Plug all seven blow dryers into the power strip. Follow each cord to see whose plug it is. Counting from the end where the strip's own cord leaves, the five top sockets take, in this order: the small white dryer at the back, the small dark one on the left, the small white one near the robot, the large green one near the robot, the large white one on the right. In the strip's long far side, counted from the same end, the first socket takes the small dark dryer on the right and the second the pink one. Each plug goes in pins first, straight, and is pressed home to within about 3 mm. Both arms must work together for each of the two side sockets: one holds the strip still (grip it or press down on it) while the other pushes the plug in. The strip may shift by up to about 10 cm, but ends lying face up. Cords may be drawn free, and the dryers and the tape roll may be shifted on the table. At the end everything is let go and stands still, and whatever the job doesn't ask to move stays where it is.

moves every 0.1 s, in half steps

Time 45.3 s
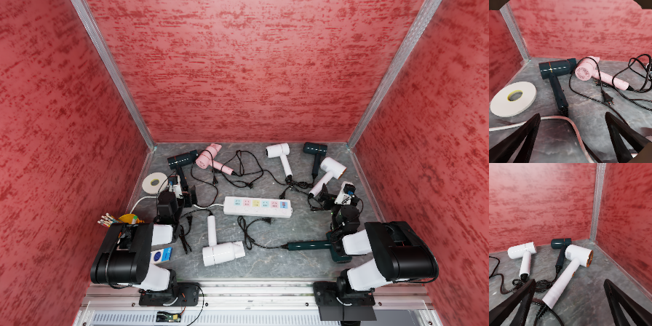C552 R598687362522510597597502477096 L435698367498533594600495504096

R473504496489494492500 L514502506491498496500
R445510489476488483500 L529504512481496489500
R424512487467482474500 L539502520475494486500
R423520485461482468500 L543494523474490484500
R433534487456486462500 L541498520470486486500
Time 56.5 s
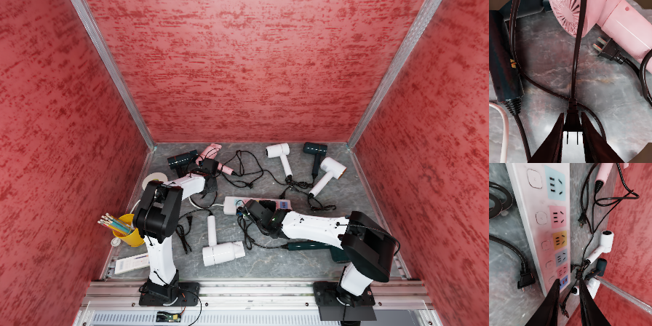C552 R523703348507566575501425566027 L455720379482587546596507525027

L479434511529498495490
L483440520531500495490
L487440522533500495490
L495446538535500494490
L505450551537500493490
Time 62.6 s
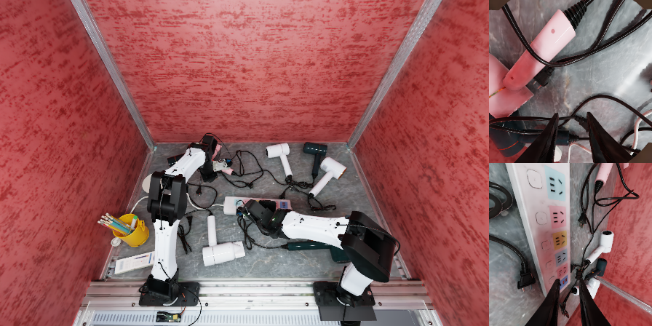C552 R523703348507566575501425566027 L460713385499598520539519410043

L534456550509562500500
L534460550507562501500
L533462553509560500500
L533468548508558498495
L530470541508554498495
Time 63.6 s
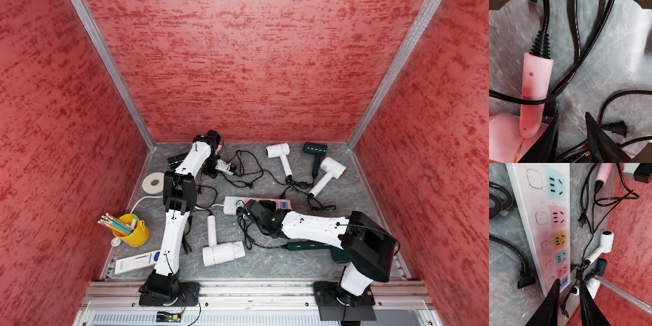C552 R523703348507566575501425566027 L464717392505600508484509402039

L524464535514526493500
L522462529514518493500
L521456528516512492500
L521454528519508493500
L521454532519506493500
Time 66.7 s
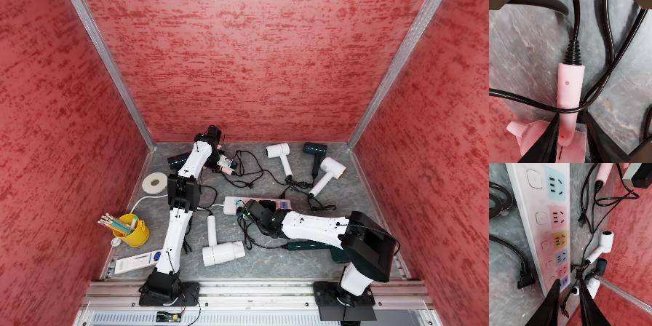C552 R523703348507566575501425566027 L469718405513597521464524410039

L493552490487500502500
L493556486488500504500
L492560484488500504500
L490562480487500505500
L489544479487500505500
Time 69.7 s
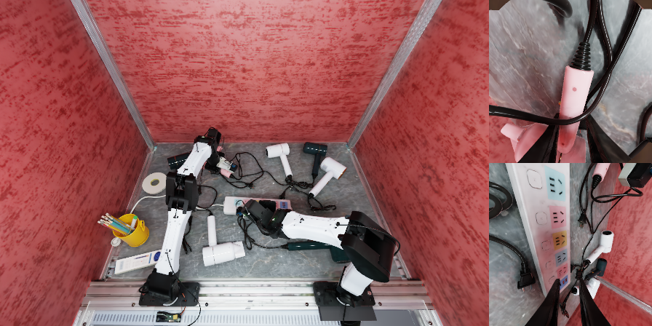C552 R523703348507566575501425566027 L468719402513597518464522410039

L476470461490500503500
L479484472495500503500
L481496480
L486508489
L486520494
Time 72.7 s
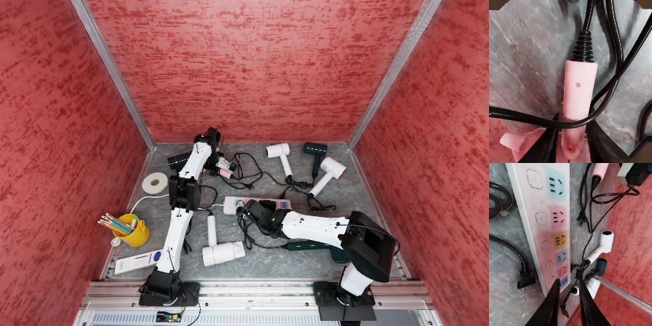C552 R523703348507566575502425566027 L467721403513598515464518409039

L498506501
L500504496
L502494495
L503486496
L502480499
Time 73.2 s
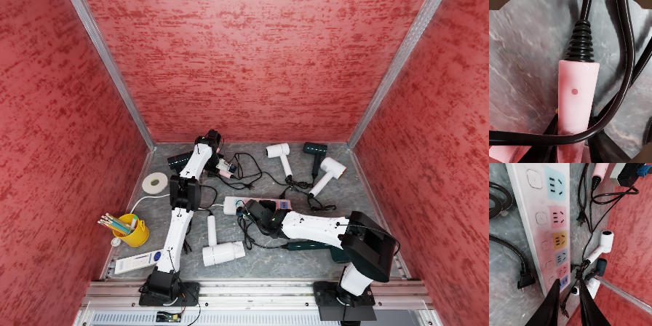C552 R523703348507566575502425566027 L467725403511598514464517408039

L502480499
L505478506507502496500
L509476513512502496500
L510476520517502494500
L512472528521502494500
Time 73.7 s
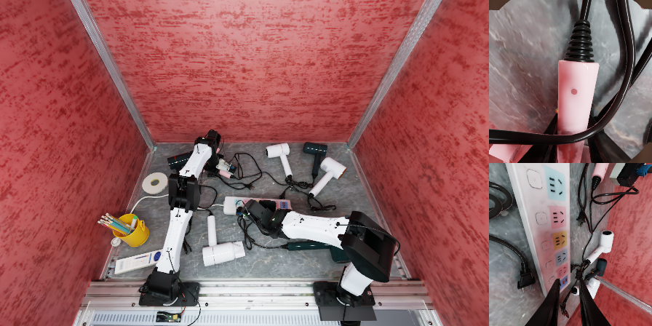C552 R523703348507566575502425566027 L467724403511598515464518408039

L514464536525500492500
L516456541528502493500
L515438535526502494505
L514418529523502493505
L511402521521500494505
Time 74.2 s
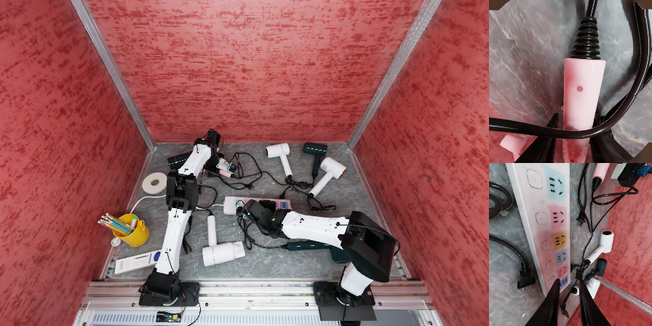C552 R523703348507566575502425566027 L467724405513597521464525410043

L509388513520502495500
L503396496510502497500
L497410481501502497500
L494432470494502501495
L491450460487502502495
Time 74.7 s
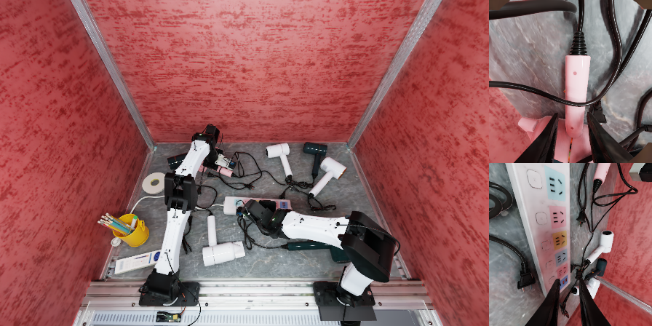C552 R523703348507566575502425566027 L467715403513597520464524410042

L491458460487502502500
L494462474494502501500
L495470476494502501500
L496470479496502500500
L495468480496502500500
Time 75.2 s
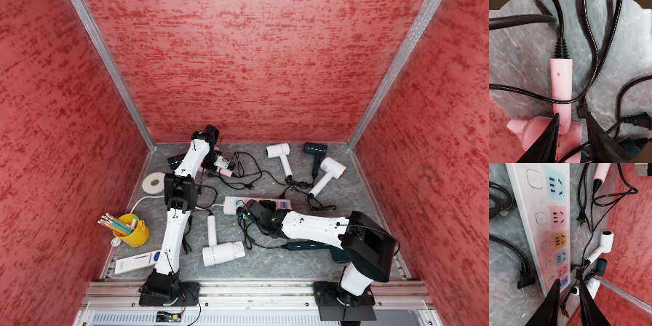C552 R523703348507566575502425566027 L466714398511599513464516408040

L495468482496502500500
L495466482496502500500
L495472485
L495482487
L496486488
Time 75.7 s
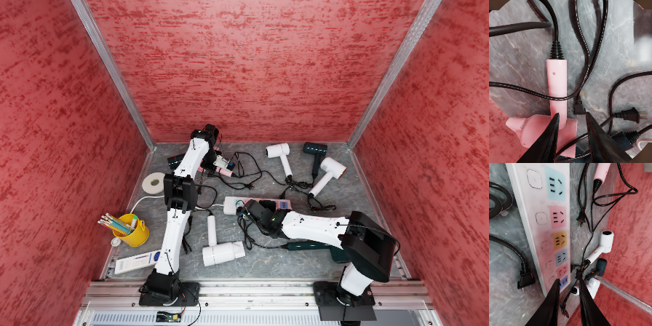C552 R523703348507566575502425566027 L465711396511599511464514408040

L496484491
L496484493
L498478496
L499476498
L498478496
L497478499
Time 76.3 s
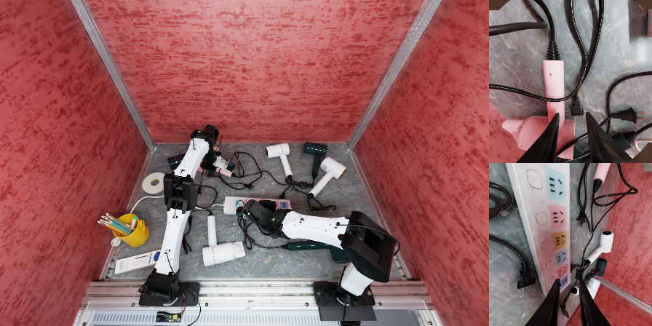C552 R523703348507566575502425566027 L465711395510599509464512408040

L497482499
L499490503
hold
hold
hold
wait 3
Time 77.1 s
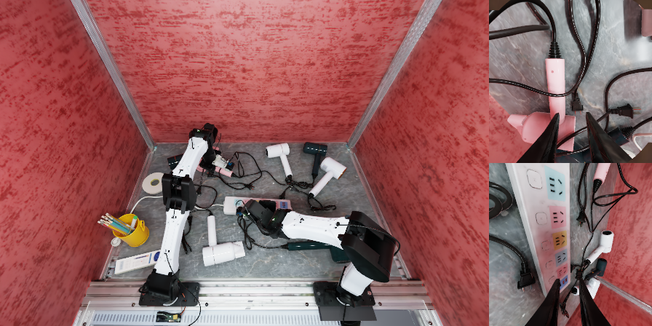C552 R523703348507566575502425566027 L465709395511599510463514408040

hold
L500504500
L500506500
L500506500
L492524497495492503493
L484544495491482504493
L478560496489478505492
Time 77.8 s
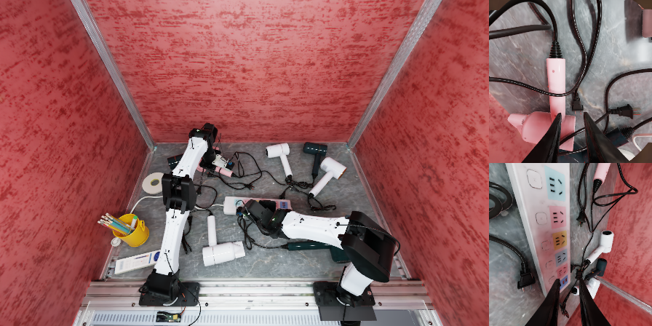C552 R523703348507566575502425566027 L464710394511599510465513407033

L474574493487474506500
L478558500492478506500
L484556504494484505500
L489554505496488506500
L492554502496492506500
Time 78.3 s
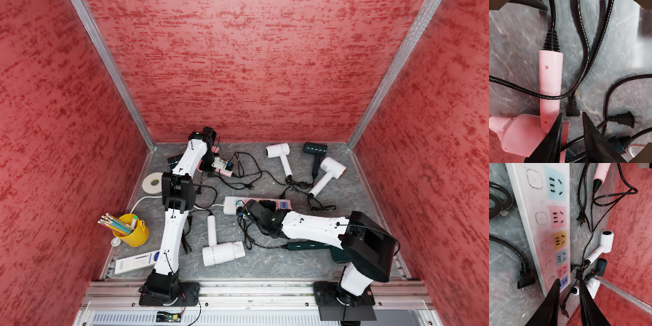C552 R523703348507566575502425566027 L463715395510599508473511404030

L492562497494494505500
L492560497494494505500
L494554501496494506500
L493550499496494506500
L492552497494494505500
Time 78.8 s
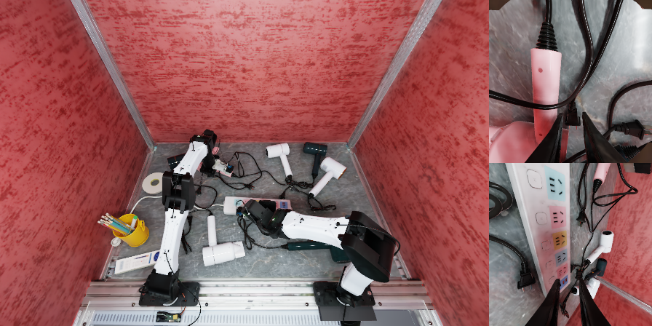C552 R523703348507566575502425566027 L463719395510599508474510404030

L492552497494496505500
L492552497494496505500
L492556497494496505500
L493554495492496506500
L492550493492496506500
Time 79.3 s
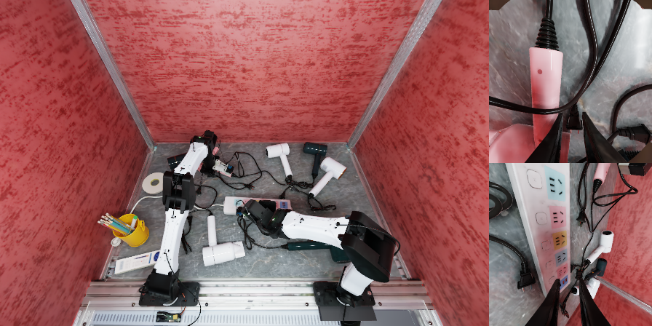C552 R523703348507566575502425566027 L463721395510599508474511404030

L491546491492496506500
L492542493494496505500
L492540493494496505500
L491540491494496505500
L492534493494496505500
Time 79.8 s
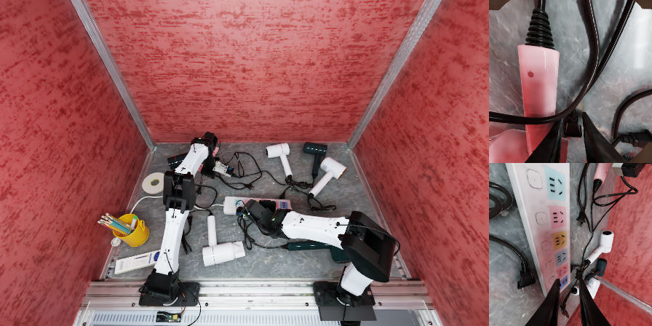C552 R523703348507566575502425566027 L462724395509599507474509404030

L495526494496496504500
L496512497
L496512497
L497512495
L497512495
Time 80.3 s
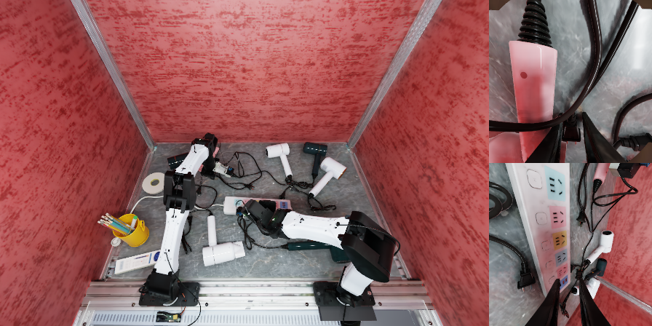C552 R523703348507566575502425566027 L462725395508599507476509403030

L497514495
L497512495
L497512495
L497512495
L497512495
L500512496
L498512496496502502470
L499512498496502502470
L501510502498502501485
L502510504500502500485
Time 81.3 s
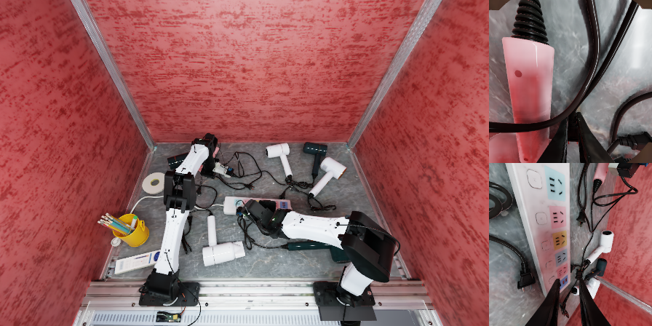C552 R523703348507566575502425566027 L461725394507600506476507403015

L502510504500502500485
L502510504
L502510504
L502510504
L502510504
L501510502
L502510504
L501510502
L502510504
L502510504
L502510504
R496502513 L504492498498498501490
R492504529499502498500 L506474495498494501490
R491504527 L514452488496482500490
R490506521 L521430483497472499490
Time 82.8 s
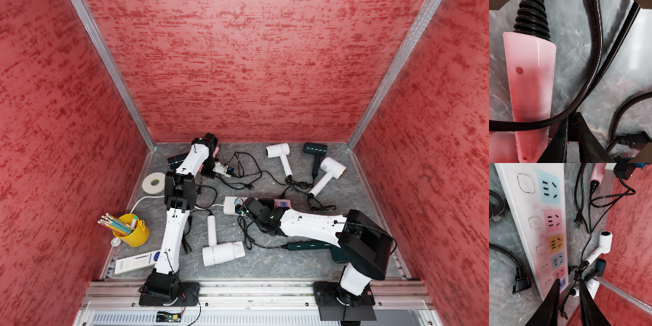C552 R521703350507566575502425566027 L461725394506600505481506402015

R496508509 L534418478499460498490
R496508506 L546410472499454498490
R496508506 L552414474503448496490
R496508506 L552416478505444497490
R498506505 L546430477504440496490
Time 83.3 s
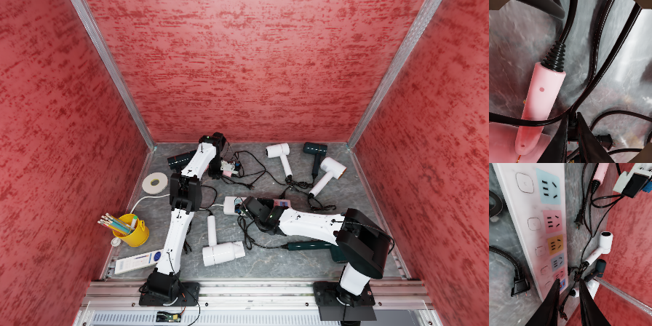C552 R521703350507566575502425566027 L468720390503600502504502400015

R499504503 L544430480507438496490
L546430484511438495490
L546428486512438496490
L550424488515438495490
L553420494517440494490
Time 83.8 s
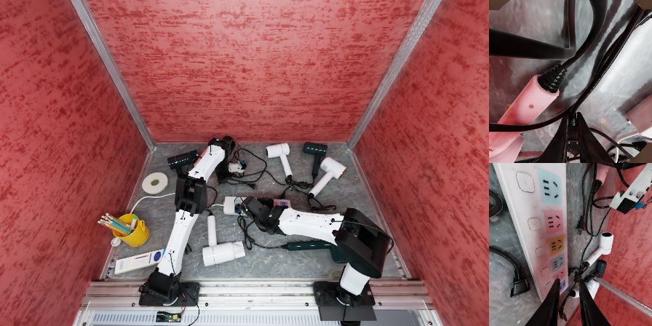C552 R521704351507566574501425567027 L477722385498600500541500409015

L552420492519438493490
L550420493519438493490
L550420493519438493490
L552418496521438492490
L550420497521438492490
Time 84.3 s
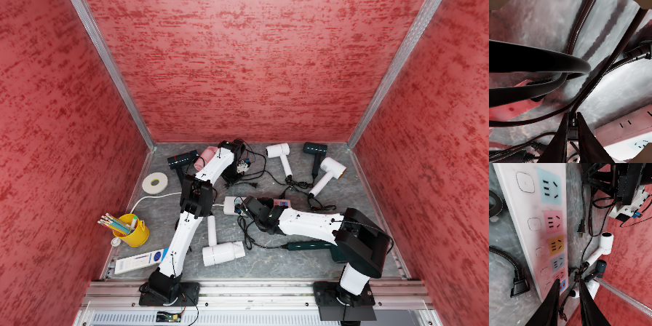C552 R521704351507566574501425567027 L485722381496600500566503425015

L550420497521438492490
L548420498522438491490
L548420498522438491490
L548422498522438491490
L548422498523438493490
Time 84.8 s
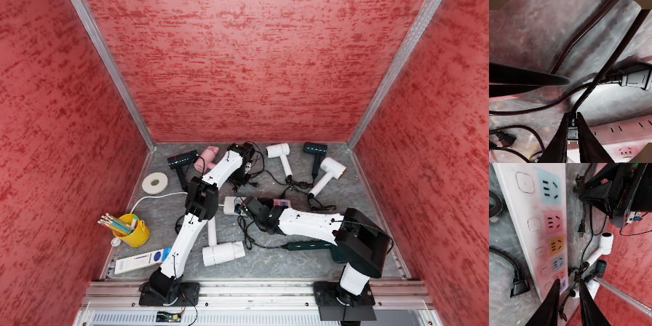C552 R521704351507566574501425566027 L495721378494600503589506455015

L549424500523438493490
L548428498523438493490
L543454496519442493490
L533480495513448495490
L522484500512462496490
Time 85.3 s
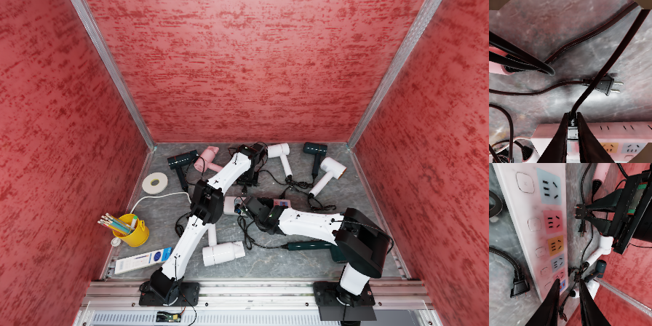C552 R521704351507566574501425566027 L504718376494599509599507485015

L512494505510474497490
L506500508508484498490
L504502509508490498490
L506496513510494497490
L506488513510496497490
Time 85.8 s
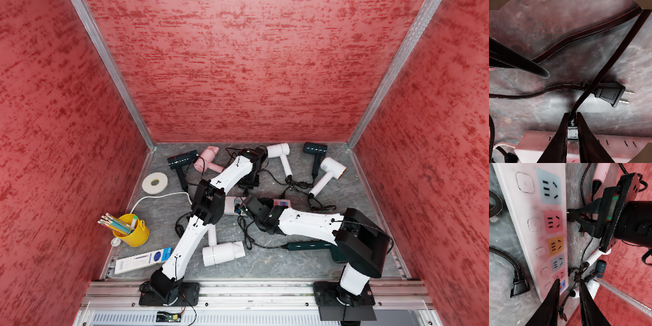C552 R521704351507566574501425566027 L504723376493599508599507493015

L507482514510498497490
L507482514510498497490
L505486511508498498490
L504490507509498500490
L504486507507498501490
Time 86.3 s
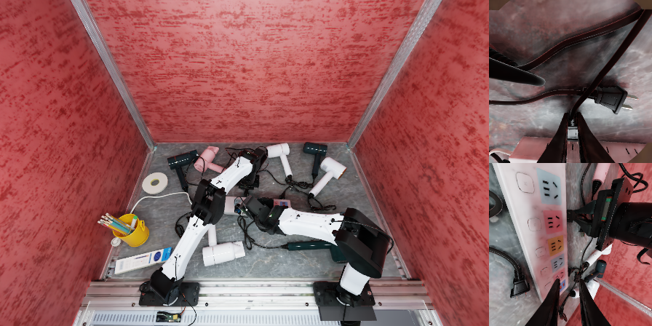C552 R521704351507566574501425566027 L505725377494599509600507493015

L503482505506498499490
L503482505506498499490
L503482505506498499490
L503482505506498499490
L503484505506498499490
L503484505
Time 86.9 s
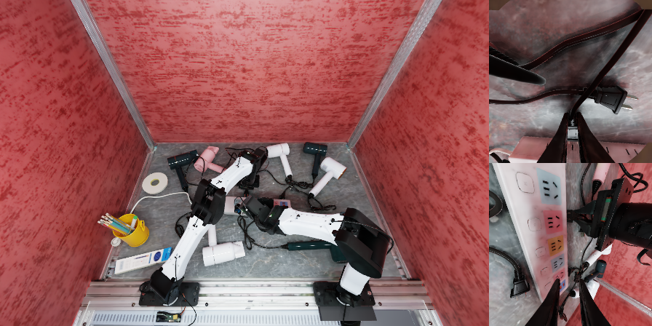C552 R521704351507566574501425566027 L505725377493599510600507494015

L503484505
L503484505
L503486505
L502486504
L502486504
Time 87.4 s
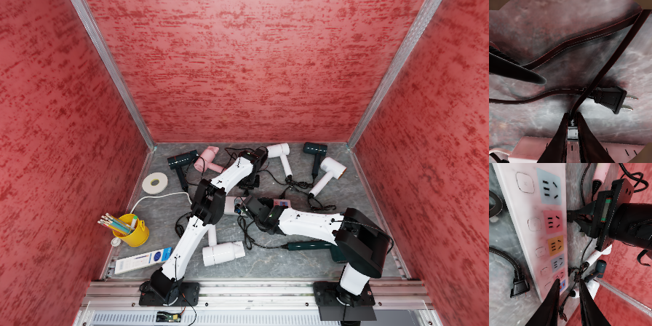C552 R521704351507566574501425566027 L505725377493599511600507495015

L502486504
L502486504
L501486502
L501488502
L501488502
L501488502
L501490502
L501492502
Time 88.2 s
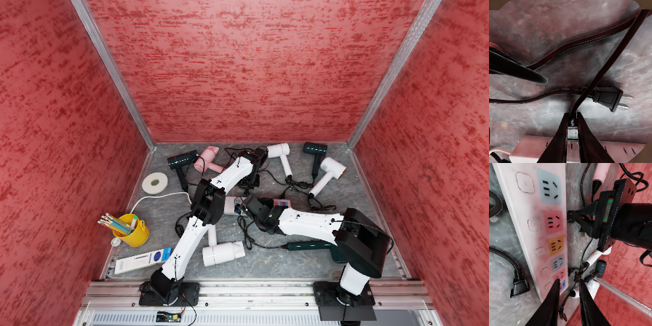C552 R521704351507566574501425566027 L505724377494599512600507495015

L501494502
L501496502
hold
hold
hold
L503502496496506500490
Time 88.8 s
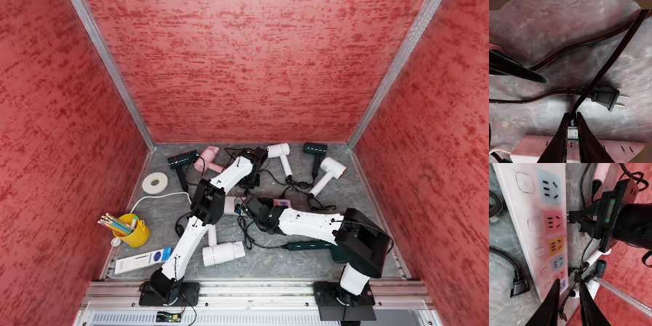C552 R521704351507566574501425566027 L505723378494599513600507495015

L506504495488510499490
L507508492486512498490
L507532483478512500490
L497566468472510507490
L492580462471508510490
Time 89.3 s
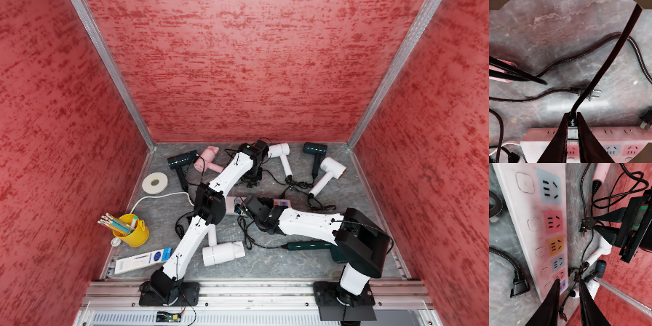C552 R521704351507566574501425566027 L509714381499599516600502491015

L487574462473506509490
L490560471479504506490
L493556477482504505490
L496556479484504504490
L496552484487504505490
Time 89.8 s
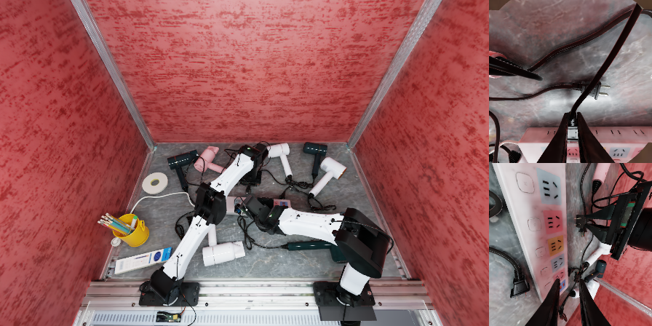C552 R521704351507566574501425566027 L508719377497600509599504488015

L498542487490502503490
L499526494
L501506497
L501494502
L501494502
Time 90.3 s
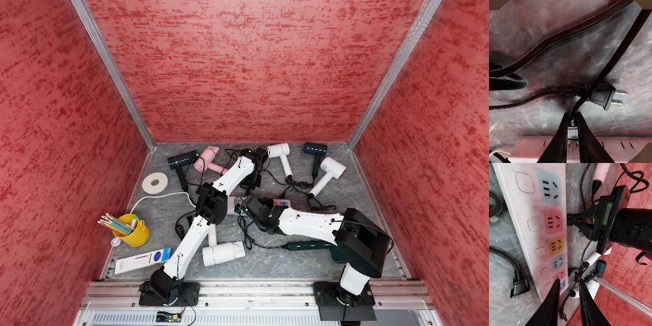C552 R521704351507566574501425566027 L507725376495600505599505487015

L501492502
L501494502
L500494500
L500494500
L500494500
L501494502
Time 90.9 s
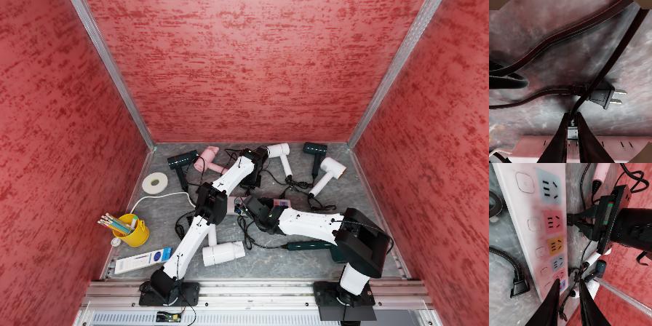C552 R521704351507566574501425566027 L507724376496600505599505487015

L501494502
R479508493 L501494502503498496490
R457518486 L500494500504498496490
R439526481 L500494500507496492490
R431526474 L497494499508496489490
R436522474 L499494503507496492490
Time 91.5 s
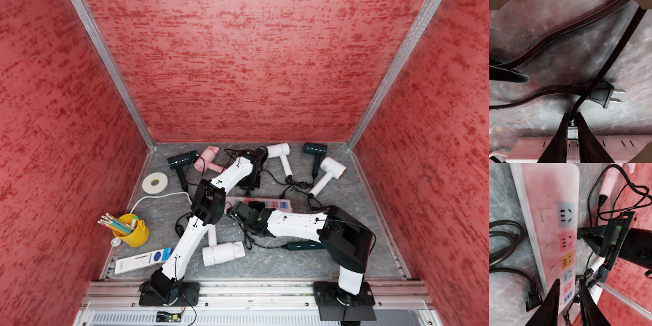C552 R512709349506567574501426567027 L507724375498600508599503488015

R462512483 L500494504504496494490
R486502489 L502494508503496496490
R504496494 L501494506
R504494496 L499494507
R503494496 L499494507
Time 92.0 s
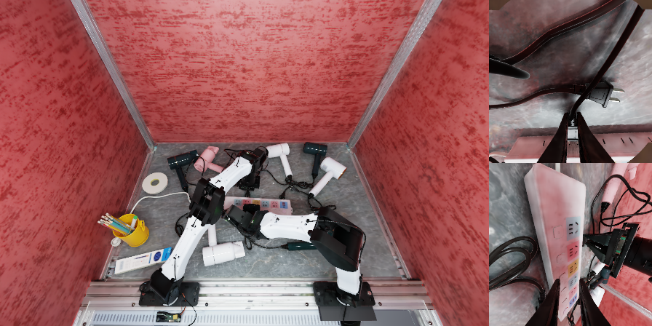C552 R508711347507567574502426567027 L507724374500600507599501488015

R501494497 L501494506
R499494498 L501494506
R496494497 L500494504
R497496499 L500494504
L500494504
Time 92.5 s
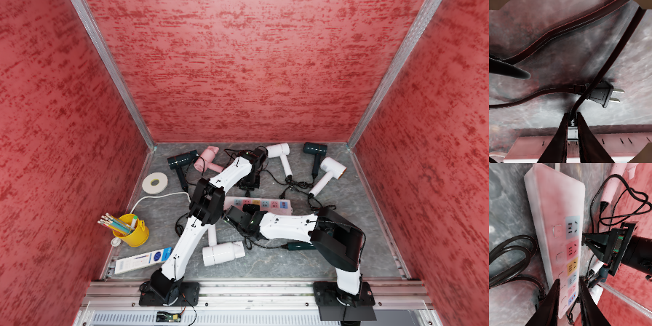C552 R508710347508566574501425566027 L507724375500600507599501489015

L500496504
L500496504
L500496504
L499496503
L501496502
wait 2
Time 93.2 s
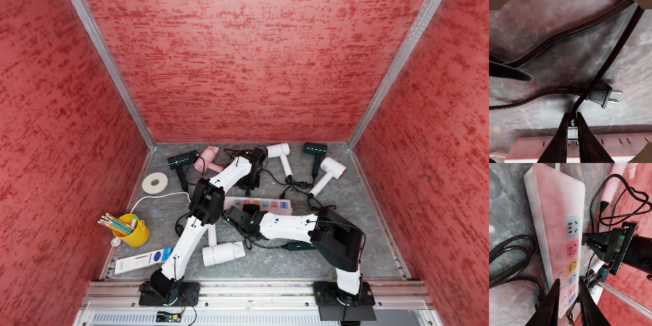C552 R508710347508566574501425566027 L507724375501600508599500489015

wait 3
R488516495501500502500 L498502496
R479534490 L498502496
R470546495 L498502496
R466550499 L497502495
R473540509 L497502495
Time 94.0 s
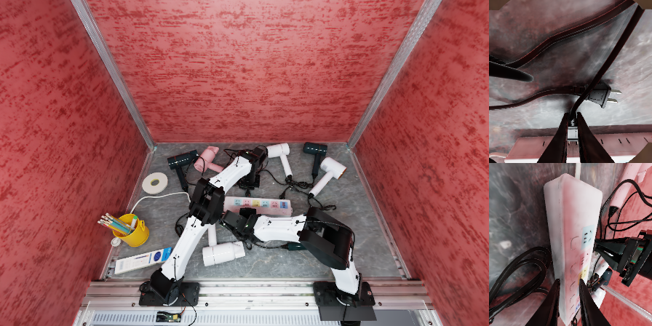C552 R505716346508567574500426567027 L507724376501600508599500489015

R481532516504502504500 L497502495
R489524510502502504500 L498502496
R498520505
R503518501497502499500 L501500497
R504520500 L500500496
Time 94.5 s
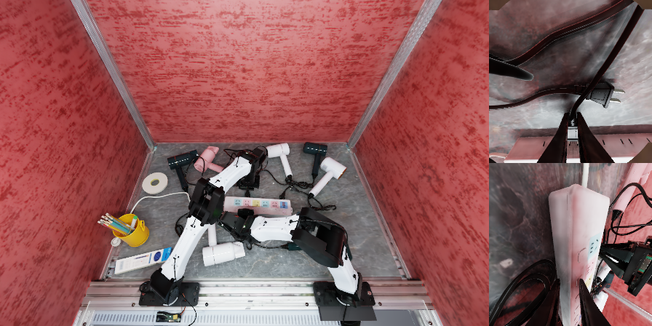C552 R503719347508566574501425566027 L507724375500600508599501490015

R505520497 L501500493
R505520497 L501500493
R506520499 L501502493
R506518499 L501502493
R505518497 L501504493
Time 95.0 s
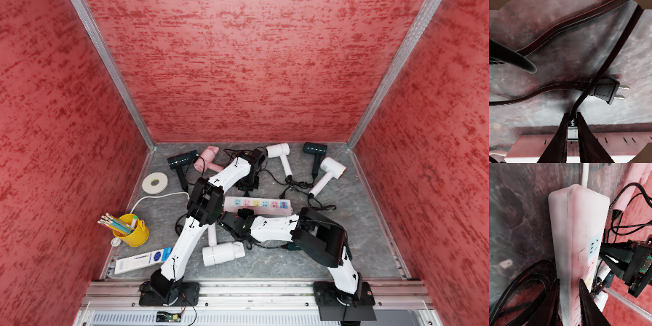C552 R503720347508566574501425566027 L506724374500600508600501490015

R505520497 L504504494
R505518497 L503506492502502499490
R505516497 L503506492
R503516496 L504504491503502501490
R502516495495498498500 L505502488
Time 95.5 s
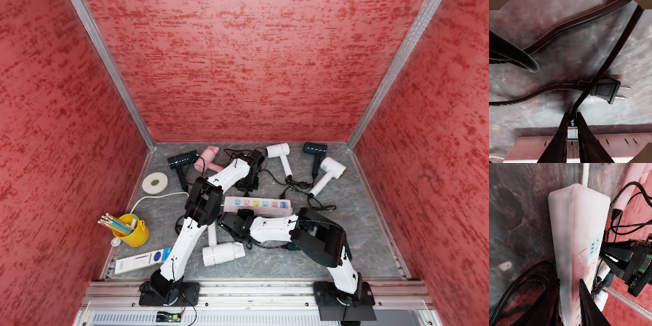C552 R503720347508565575501424566027 L505724374501599511600500490015

R502514495495498498500 L505502484503502501490
R504514496495498498500 L504502482
R504514496495498498500 L504500478
R504514496495498498500 L504500473498502501490
R503514496495498498500 L504502473
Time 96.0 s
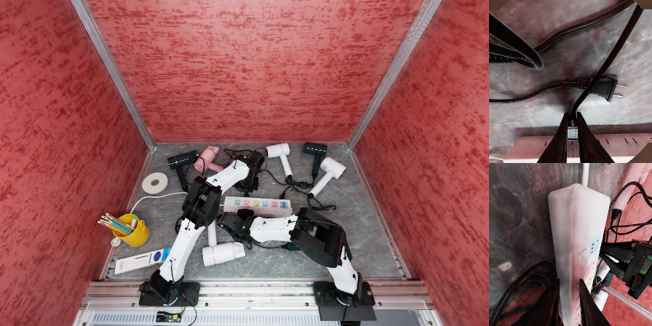C552 R503720347509565575501424565027 L505723374501599516600500491015

R504514496495498498500 L504504473494502501490
R504514496495498498500 L504506473489504501490
R504514496495498498500 L504508473489504501490
R503514496495498498500 L506508472489504501490
R503514496495498498500 L506508472489504501490
R504514496495498498500 L504508473489504501490
R504514496495498498500 L503508474490502503490
R503514496495498498500 L503508474490502503490
R504514496495498498500 L501508475490502503490
R503514496495498498500 L502508477490502503490
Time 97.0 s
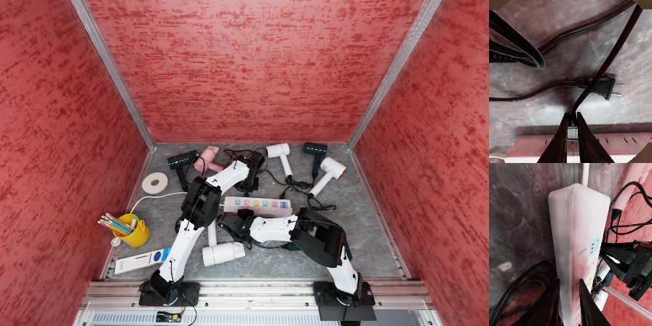C552 R503720347509565575501424565027 L505723374501598518600501491015

R504514496495498498500 L502508477490502503490
R504514496495498498500 L502508477492502502490
R503514496495498498500 L502508477491502500490
R503514496495498498500 L500508478489502501490
R504514496495498498500 L500508478489502501490
R504514496495498498500 L502506477491502500490
R504514496495498498500 L502508477491502500490
R503514496495498498500 L500508478489502501490
R504514496495498498500 L500508478489502501490
R503514496495498498500 L501504484489502501490
R504514496495498498500 L500502491487502500490
R503514496495498498500 L501502493487502500490
R504512496495498498500 L501508497485502501490
R504514496495498498500 L496522504486500503490
R504512496495498498500 L493532508488500504490
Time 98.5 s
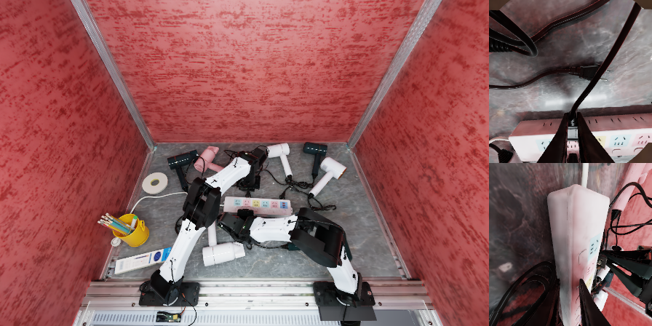C552 R503720347508565576501424565027 L508718370503600509599498489015

R504512496495498498500 L493538526
R504512496495498498500 L494536537
R504514496495498498500 L492534538
R504512496495498498500 L492534538505498502490
R504512496495498498500 L492534538505498502490
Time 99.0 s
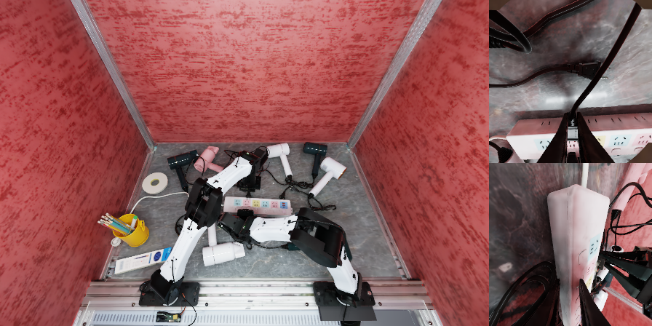C552 R503720347508565576501424565027 L508719370502600507599499489015

R504512496495498498500 L492534538507498501490
R504512496495498498500 L492534538507498501490
R504514496495498498500 L492534538507498501490
R504514496495498498500 L494534537507498501490
R504512496495498498500 L495532534507498501490
